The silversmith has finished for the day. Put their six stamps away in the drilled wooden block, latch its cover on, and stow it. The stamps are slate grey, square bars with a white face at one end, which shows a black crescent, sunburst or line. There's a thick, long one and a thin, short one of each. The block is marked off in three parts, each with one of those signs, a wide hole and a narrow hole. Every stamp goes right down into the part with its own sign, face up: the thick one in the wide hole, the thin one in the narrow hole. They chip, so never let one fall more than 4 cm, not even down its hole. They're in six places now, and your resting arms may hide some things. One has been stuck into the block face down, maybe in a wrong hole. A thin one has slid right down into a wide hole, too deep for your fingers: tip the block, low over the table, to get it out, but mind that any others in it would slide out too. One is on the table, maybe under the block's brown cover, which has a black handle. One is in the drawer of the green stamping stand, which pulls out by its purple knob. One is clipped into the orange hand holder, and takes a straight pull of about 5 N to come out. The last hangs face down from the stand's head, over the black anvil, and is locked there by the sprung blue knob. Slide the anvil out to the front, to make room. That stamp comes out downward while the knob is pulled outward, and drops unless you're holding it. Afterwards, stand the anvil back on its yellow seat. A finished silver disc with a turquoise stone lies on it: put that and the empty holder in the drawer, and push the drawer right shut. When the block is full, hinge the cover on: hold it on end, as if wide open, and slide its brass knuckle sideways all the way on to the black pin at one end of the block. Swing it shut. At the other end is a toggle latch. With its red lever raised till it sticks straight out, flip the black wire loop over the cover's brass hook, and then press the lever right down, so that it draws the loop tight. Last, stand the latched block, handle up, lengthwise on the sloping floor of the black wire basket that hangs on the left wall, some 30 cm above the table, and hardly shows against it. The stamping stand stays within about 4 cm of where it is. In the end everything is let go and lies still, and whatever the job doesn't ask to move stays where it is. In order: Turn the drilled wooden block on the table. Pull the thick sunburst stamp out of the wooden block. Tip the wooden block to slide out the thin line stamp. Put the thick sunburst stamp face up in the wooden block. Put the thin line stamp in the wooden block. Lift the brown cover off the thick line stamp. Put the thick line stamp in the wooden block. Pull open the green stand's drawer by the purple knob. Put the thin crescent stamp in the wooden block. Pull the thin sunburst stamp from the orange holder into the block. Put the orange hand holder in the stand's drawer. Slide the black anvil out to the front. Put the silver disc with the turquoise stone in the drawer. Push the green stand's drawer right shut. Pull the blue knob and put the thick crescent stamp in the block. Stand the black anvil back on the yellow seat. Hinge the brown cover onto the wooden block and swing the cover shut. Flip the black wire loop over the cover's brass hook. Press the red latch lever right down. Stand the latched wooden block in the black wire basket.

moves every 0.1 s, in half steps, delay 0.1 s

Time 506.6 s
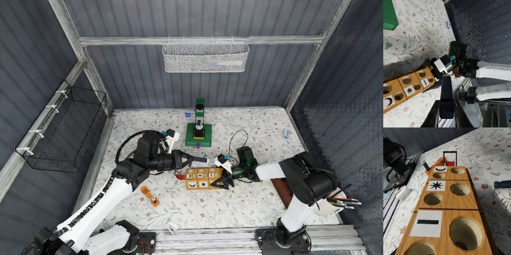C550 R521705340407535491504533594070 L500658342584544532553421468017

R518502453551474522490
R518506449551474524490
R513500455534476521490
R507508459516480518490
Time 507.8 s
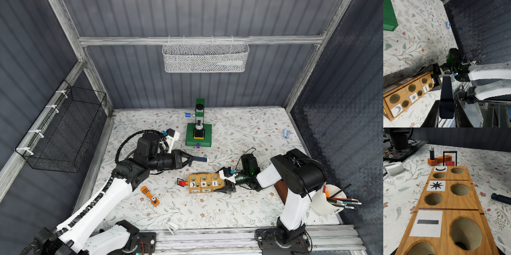C550 R524711338404528495493492599070 L500658342584543532553422467017

R509524458480490502490
R509522458478490501490
R509522458478492499490
R509522458478492499490
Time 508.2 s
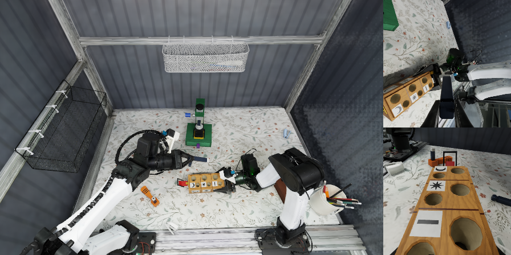C550 R524711338404527495492490599070 L500658342584544532553422468017

R509522458478492499490
R509522458478492499490
R509518465481494498490
R507516473484496497490
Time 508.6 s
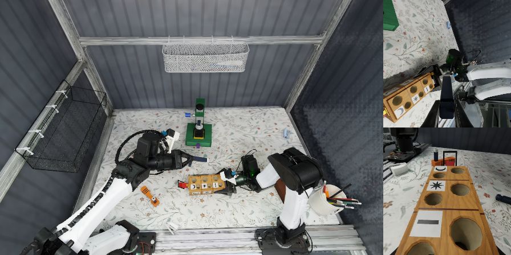C550 R524712336404525492490493599070 L500658342584544532553422468017

R506516481486498496490
R504514486489500495490
R503514493492502494490
R504512495493502495490
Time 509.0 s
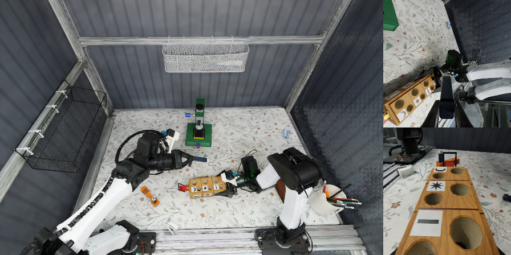C550 R525712334403524489488496599070 L500658342584544532553422468017

R503512497493502495490
R503510497495502496490
R503510499495502496490
R503510499497502497490
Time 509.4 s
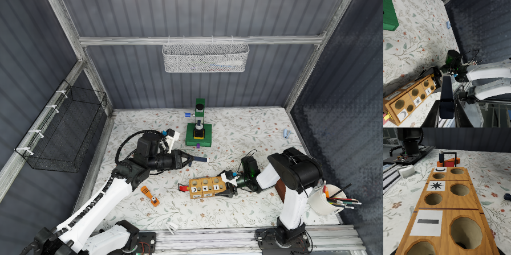C550 R525712334404524488487497599070 L500658342584544532553422468017

R503510499
R503510499
R502510501
R502510501
R503510499
R502510501
R502510501
R502510501
R500504500
R500500500500500500490
R500500500500500500523
R500500500500500500523
R499500502500500500521
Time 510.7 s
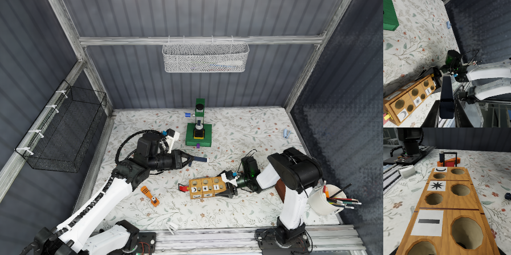C550 R525713332404524488487500599081 L500658342584544532553422468017

R494488515509500504500
R494484519511500505500
R494484519511500505500
R494486519511500505500
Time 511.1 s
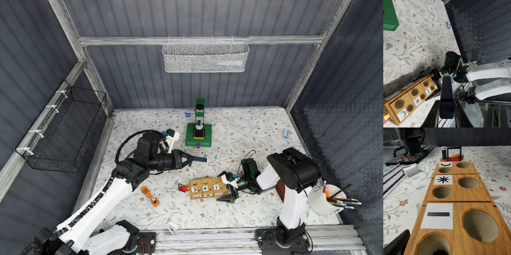C550 R526714331404525486487504599092 L500658342584544532553422468017

R494488513509500504500
R497490507507500503500
R527482507504502500500
R555474509
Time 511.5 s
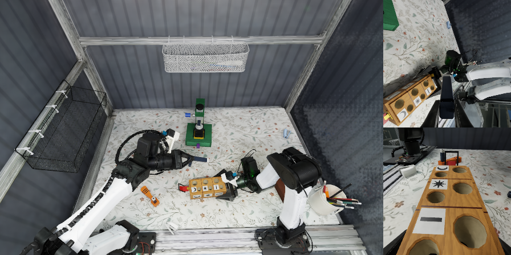C550 R525713333404524487487500599092 L500658342584544532553422468017

R556474507499502497500
R564474497495500496500
R569480482487498494500
R555482478486498496500
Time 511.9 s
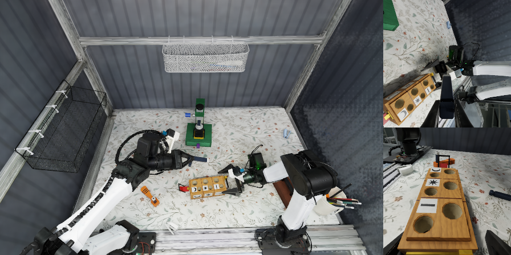C550 R532708338403524491490494599092 L500658342584544532553422468017

R532458472489496500496
R505436463492494503500
R495410472496494505500
R493428482496496505500
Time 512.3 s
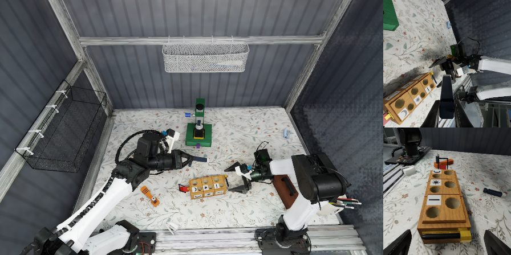C550 R539704338404526492491494599089 L500658342584544532553422468017

R488430488493498506493
R485430489492500508493
R482414492495502511500
R485432495496502509500
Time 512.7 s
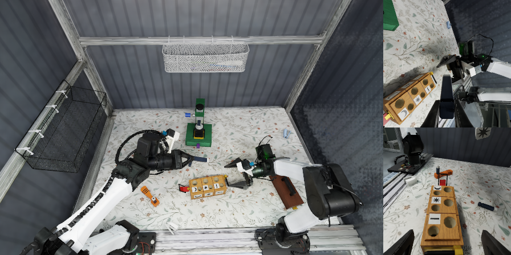C550 R537690338403523493490488599082 L500658342584544532553422468017

R480436502499504513486
R473438506500504515486
R470426509505504518492
R463416519515506522484
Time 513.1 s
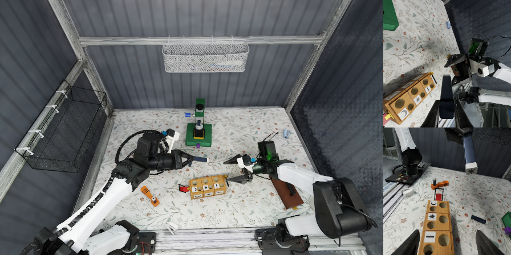C550 R534680338402517495492484598069 L500658342584544532553422468017

R461422525518508523484
R464434523516510522491
R474450524514512517500
R481478524511512516489
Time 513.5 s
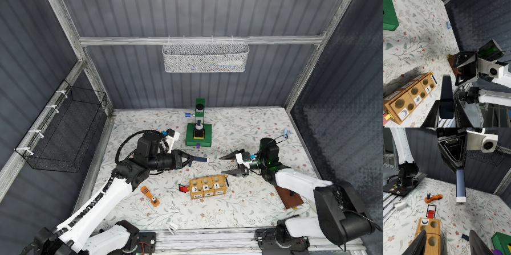C550 R529670340400507495493475597053 L500658342584544532553422468017

R483502523508512512489
R485518520506512511494
R486514518509512510500
R488508517510512511500
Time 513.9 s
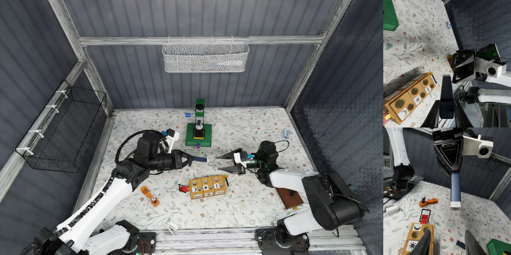C550 R526670342400501496496471596042 L500658342584544532553422468017

R489506515509512508500
R489508515507512509500
R490508513505512509500
R492508514503512508500
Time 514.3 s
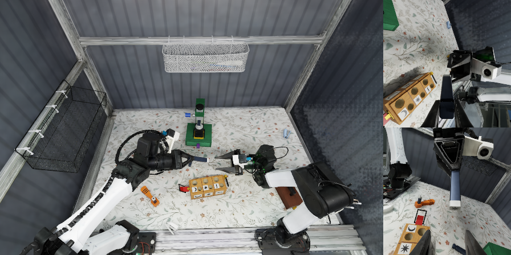C550 R524672343400497497498465594042 L500658342584544532553422468017

R497504512502512505500
R500500511500512504500
R500502509497510503500
R500504509493510501500
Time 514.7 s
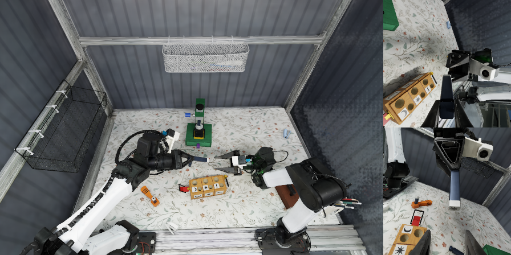C550 R523672343400495498500461592042 L500658342584544532553422468017

R500508511493510501500
R499508508494508499500
R499504506496506500500
R498502504
